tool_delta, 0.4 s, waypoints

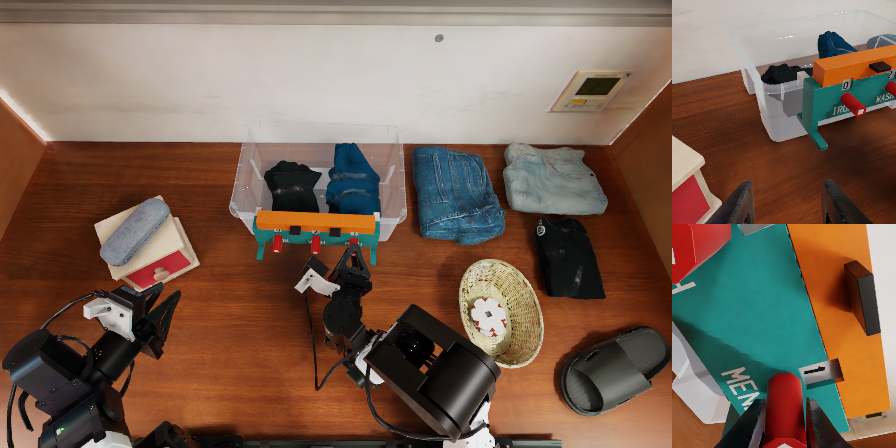R 40 697 309, 15 6 99, 32 -95 1, 17. L -280 601 189, 40 26 88, 91 -1 -41, 32. Camera 820, 1 88 47, 100 -1 0

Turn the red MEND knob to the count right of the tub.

R497503497510500572487 L499500500500499500499
